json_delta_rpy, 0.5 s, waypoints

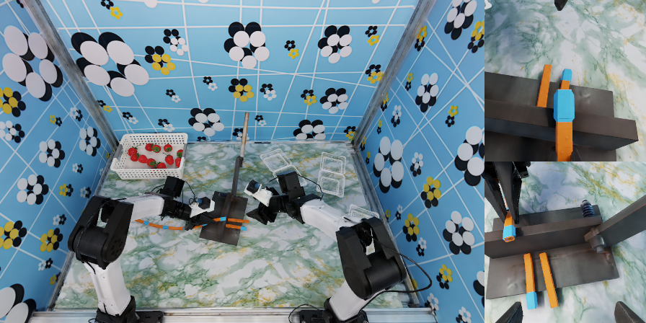R 344 -76 110, 28 71 -64, 93 -38 -1, 69. L 315 72 61, -6 -86 -51, -100 6 2, 11. Camera -91 -39 909, 62 0 -78, 0 -100 -1

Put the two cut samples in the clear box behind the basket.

{"right": {"position": {"x": -47.9, "y": -0.3, "z": -30.0}, "rotation": {"roll": -10.3, "pitch": 4.1, "yaw": 9.2}, "grip": 0.75}, "left": {"position": {"x": -0.2, "y": 0.0, "z": -0.1}, "grip": 0.06}}
